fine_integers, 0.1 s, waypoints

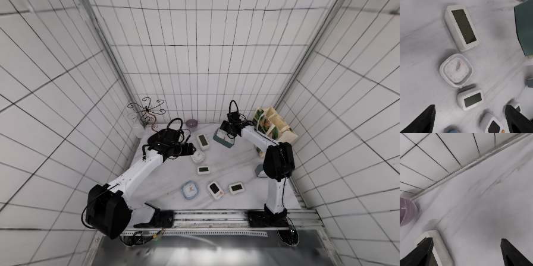R 539 -146 150, 66 7 -75, -32 -87 -37, 82. L 326 126 188, 43 -48 -77, -14 -87 47, 80. Camera -54 60 800, 65 0 -76, 0 -100 0
53939,-14566,15044,-26527,6445,-9818,8196,32646,12551,18778,25562,-310,6321,8041

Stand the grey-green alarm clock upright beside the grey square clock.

52435,-17064,18044,-23928,10454,-9058,4088,34636,6548,20778,22838,218,10446,6983
